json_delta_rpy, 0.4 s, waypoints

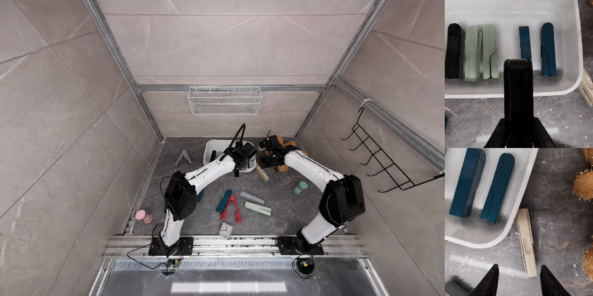R 392 -184 131, 38 8 -92, 24 -97 2, 45. L 370 -20 162, 51 -6 -86, -8 -100 2, 26. Camera -47 65 801, 64 0 -76, -1 -100 0

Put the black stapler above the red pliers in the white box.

{"right": {"position": {"x": -12.5, "y": -21.3, "z": -33.4}, "rotation": {"roll": 2.0, "pitch": -4.9, "yaw": 8.3}}, "left": {"position": {"x": 93.0, "y": 7.2, "z": -27.4}, "rotation": {"roll": 1.7, "pitch": 1.5, "yaw": -0.8}, "grip": 0.00}}
